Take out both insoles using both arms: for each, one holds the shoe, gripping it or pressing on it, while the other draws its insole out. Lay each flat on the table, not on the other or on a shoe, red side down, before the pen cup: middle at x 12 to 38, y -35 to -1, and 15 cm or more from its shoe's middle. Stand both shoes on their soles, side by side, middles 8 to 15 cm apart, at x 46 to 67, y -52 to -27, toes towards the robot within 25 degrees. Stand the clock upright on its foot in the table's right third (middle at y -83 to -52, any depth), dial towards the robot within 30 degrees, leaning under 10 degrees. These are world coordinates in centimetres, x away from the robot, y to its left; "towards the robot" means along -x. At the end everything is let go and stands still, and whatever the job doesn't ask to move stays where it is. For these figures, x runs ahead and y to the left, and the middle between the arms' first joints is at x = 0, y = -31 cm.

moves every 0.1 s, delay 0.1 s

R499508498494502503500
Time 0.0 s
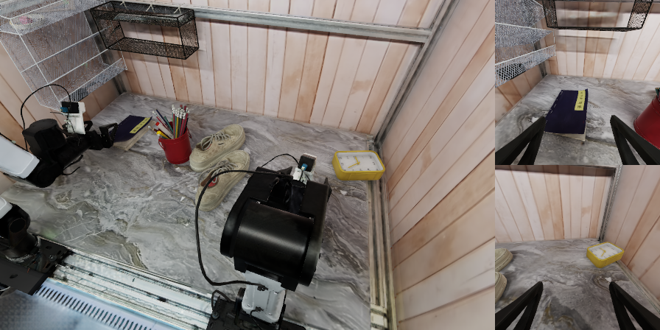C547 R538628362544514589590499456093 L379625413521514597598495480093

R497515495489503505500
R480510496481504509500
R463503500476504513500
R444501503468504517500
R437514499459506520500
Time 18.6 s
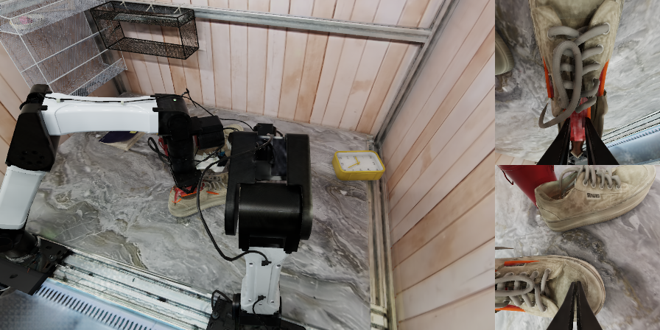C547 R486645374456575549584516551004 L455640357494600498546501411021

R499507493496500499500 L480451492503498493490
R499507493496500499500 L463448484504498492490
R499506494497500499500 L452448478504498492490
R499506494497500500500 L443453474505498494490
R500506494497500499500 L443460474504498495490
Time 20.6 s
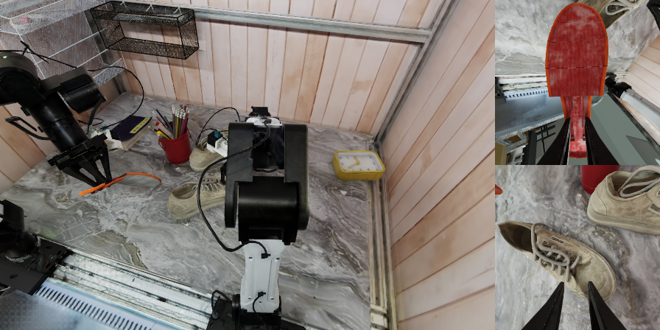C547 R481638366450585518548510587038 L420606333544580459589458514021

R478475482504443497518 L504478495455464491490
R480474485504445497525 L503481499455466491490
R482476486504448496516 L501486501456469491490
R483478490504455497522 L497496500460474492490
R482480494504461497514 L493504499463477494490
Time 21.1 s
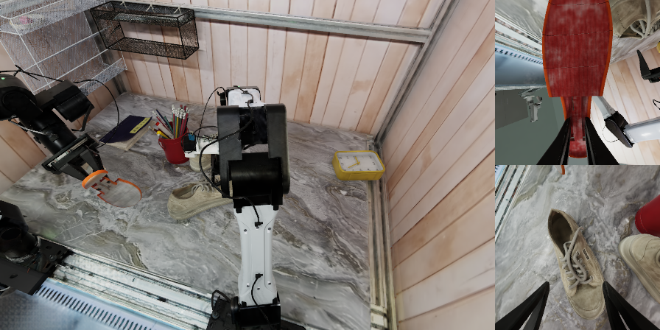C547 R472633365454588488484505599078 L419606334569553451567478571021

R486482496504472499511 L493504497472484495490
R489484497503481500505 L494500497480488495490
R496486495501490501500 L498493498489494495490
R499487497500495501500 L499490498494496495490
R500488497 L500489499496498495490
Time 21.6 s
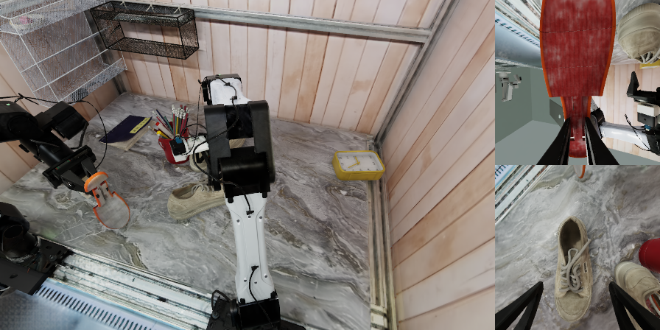C547 R467631365462590479455502589093 L416612333578539452552501585021

R499488497 L500490498497499496490
R499488498 L499491497497499496490
R499488498 L499492497497499497490
R498489499 L499493498498499497490
R498492499 L499495498
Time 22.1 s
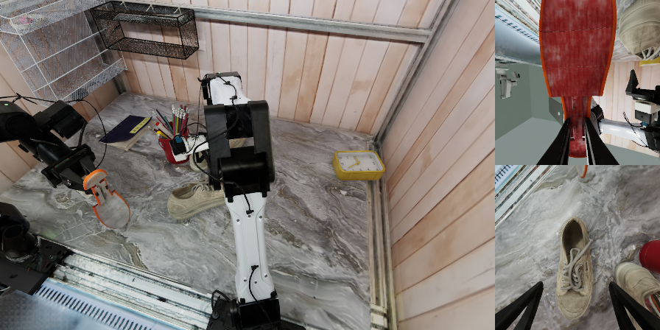C547 R467630365463590478453502588093 L417610333580536452551501586021

R498494499 L500498499
R498496499
R499496500
R499497500
R499497500
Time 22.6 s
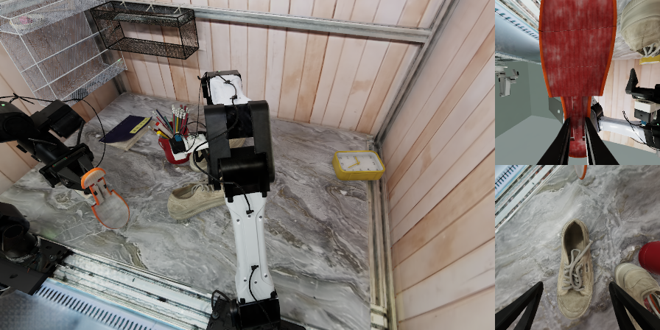C547 R467629365462590477453503588093 L416609333581534452551501586021

R500497500
R500498501
R500498501
R501498501
R501498501
R501498501
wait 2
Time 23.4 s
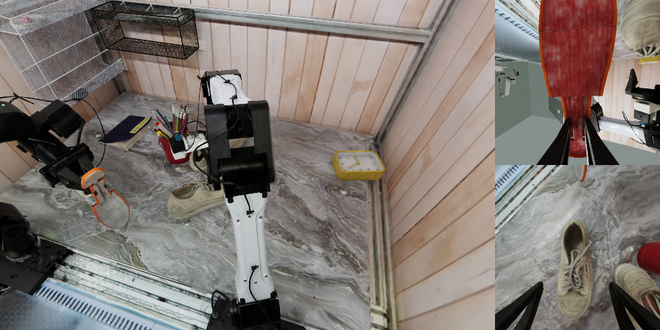C547 R467628365462590478453502588093 L416609333581534452551501586021

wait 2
R497505506504500500500 L492503495503504499490
R495509511507500501500 L485506490506507498490
R492520508506499501500 L479512496506507498490
R489529504505499501500 L475514502506506499490
R487536499502499500500 L473519510504504501490
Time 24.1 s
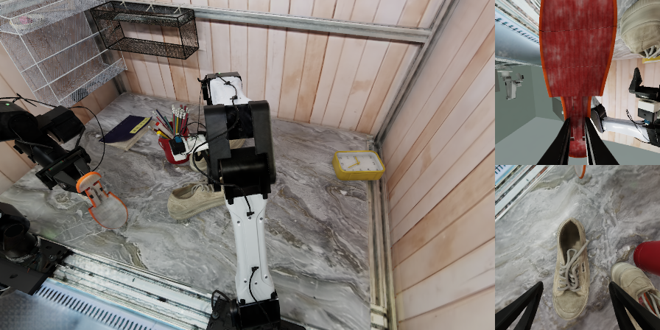C547 R466632365461590481453498588093 L412613333580535451553498585021

R486539497 L471519513505504502490
R488536497501500500500 L470521514505505503490
R489535496 L469522514505505504490
R491529499501501500500 L468526513505506506490
R492526499 L467526513505506508490
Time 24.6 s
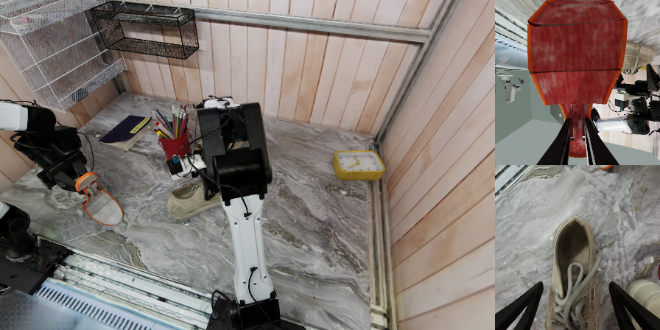C547 R463644361462590479451500587093 L403622341580538454550499587021

R493522500500501500500 L468527512505506510490
R494522497 L468528512505505512490
R495519496498501500500 L469528511505504513490
R496517496497501499500 L470528512505504513490
R497514497497501499500 L472524509503504514521
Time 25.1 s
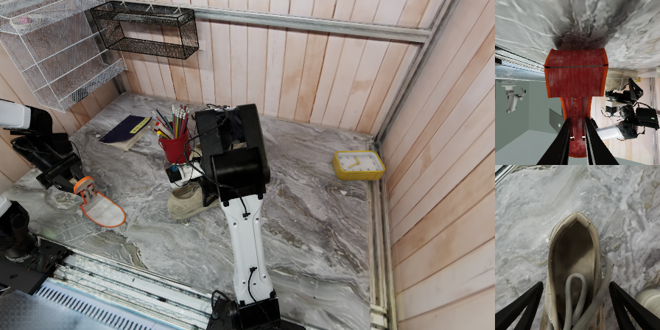C547 R461649360462590480451499587093 L392633348576548457549500587021

R497513498497501499500 L473521505501504515521
R498513498497501499500 L471514503502504519540
R498513497497501499500 L469509503503504523540
R498513497497501499500 L466500508508505527540
R498512497497500499500 L463492511513506530523
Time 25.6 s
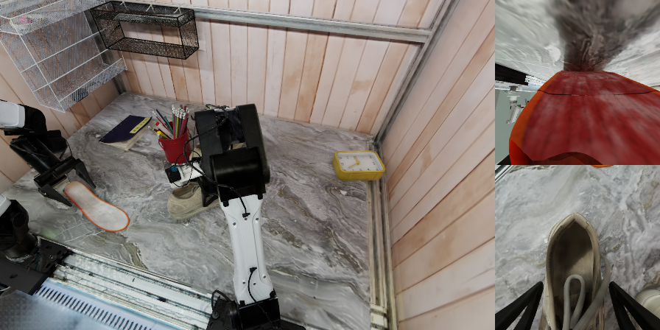C547 R461649361462590480451498587093 L382640351563566460551503586084

R499510497497500500500 L465484511516511533508
R500506498 L469479506517515534500
L477474501518520534500
L481470499519521533500
L487469499518521529500
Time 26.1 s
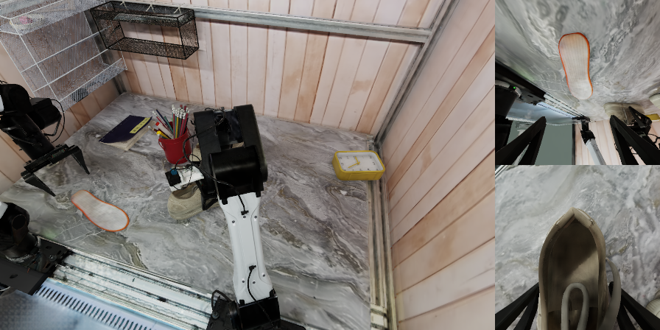C547 R460652360462590478451501587093 L376632357530593477568497574092

L491470500518519524500
L492477500513514519500
L492483499510510514500
L490489500505505511500
L490492501503502508500
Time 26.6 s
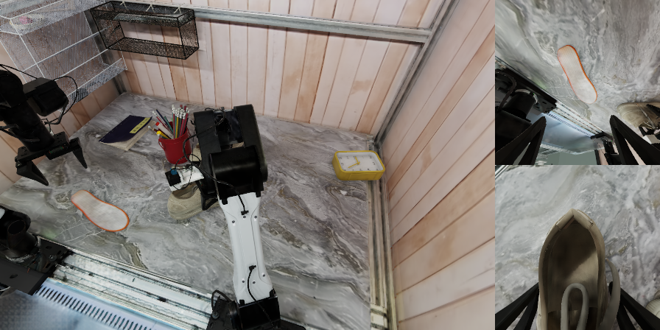C547 R460652360462590478451501587093 L378624357511599489581497558092

L490494502503501507500
L491494502502500506500
L491494502502500505500
L492494501502500505500
L493495501502501504500
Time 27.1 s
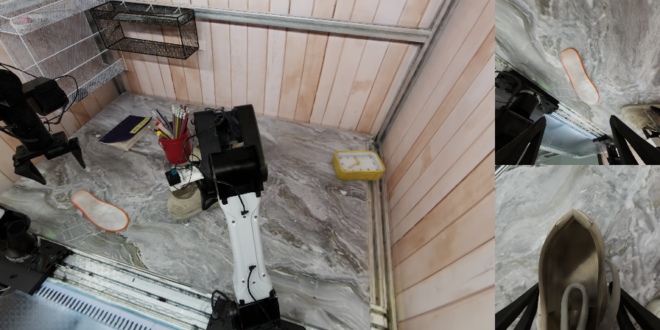C547 R460652360462590478451501587093 L376623357508599491582499557092

L495497500501500503500
L497498500
hold
hold
hold
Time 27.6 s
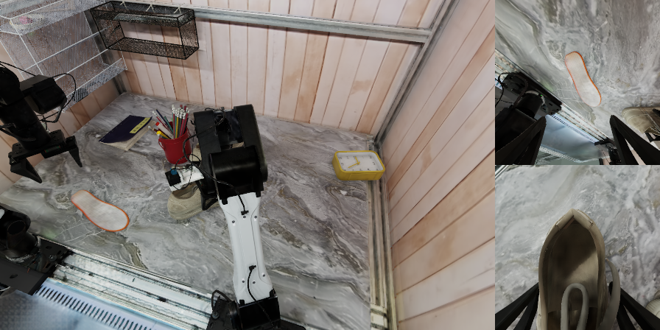C547 R460652360462590478451501587093 L375622357505600491582501557092

hold
R501499498499500499460
R501499497499500499460
R502496495497500499460
R502492493496501499460
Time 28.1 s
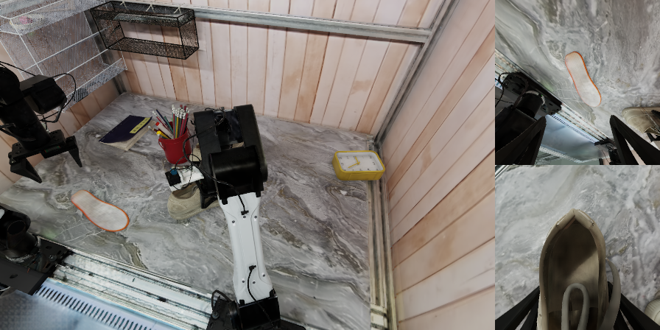C547 R460652360462590477451501587080 L375622357504600491582501557092

R501484498497504499460
R500476502498507499490
R506471514500518499490
R511467527504527500490
R527469535505539501490
